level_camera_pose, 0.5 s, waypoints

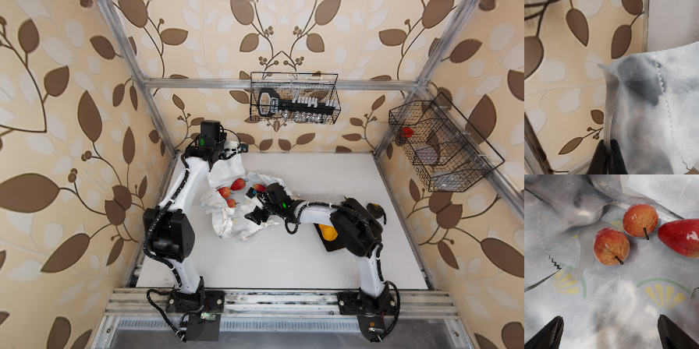R -47 831 471, -76 58 30, 39 4 92, 80. L -162 603 649, 4 55 84, -9 84 -54, 2. Camera 890, 0 78 62, 100 0 0
R488708368424558530539504592080 L459651412504555584491584446002

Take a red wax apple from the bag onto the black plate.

R478709372420552531537501593086 L459651412504554584491584446000
